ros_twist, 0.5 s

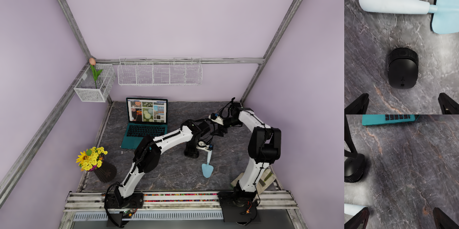R 389 -218 123, 12 69 -72, 98 -18 -1, 88. L 260 -78 88, 6 -11 -99, -97 23 -8, 91. Camera -122 51 900, 63 -1 -78, -1 -100 0

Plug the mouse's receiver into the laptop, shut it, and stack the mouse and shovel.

right_twist: {linear: {x: 0.000, y: 0.000, z: 0.000}, angular: {x: 0.00, y: 0.00, z: 0.00}}
right_gripper: {position: 0.088}
left_twist: {linear: {x: 0.000, y: -0.002, z: -0.004}, angular: {x: 0.00, y: 0.00, z: -0.01}}
left_gripper: {position: 0.091}
